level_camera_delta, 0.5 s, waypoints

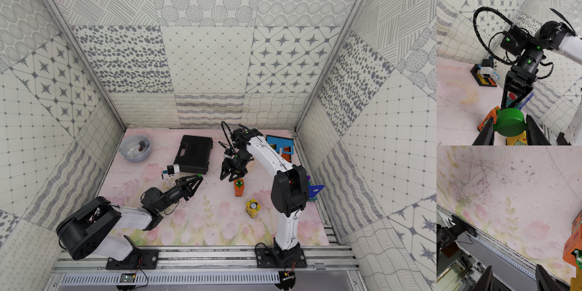R 41 721 394, -47 83 -29, 85 52 8, 47. L -80 671 365, 82 -16 55, 35 -62 -70, 35. Camera 878, 0 78 63, 100 -1 0

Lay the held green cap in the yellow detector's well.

R446452497461529535501 L500500500500500500489
